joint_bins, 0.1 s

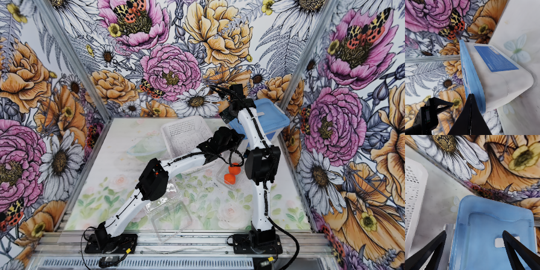R joints 9 129 134 -54 7 -31, 577 -230 227, 67 -2 -75, 44 -80 42, 94. L joints -52 148 131 3 0 90, 443 -276 187, 59 -77 -25, -15 20 -97, 0. Camera -123 -68 867, 64 -1 -76, 0 -100 1

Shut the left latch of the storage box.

129 127 128 129 128 128 255 128 128 128 128 128 128 0
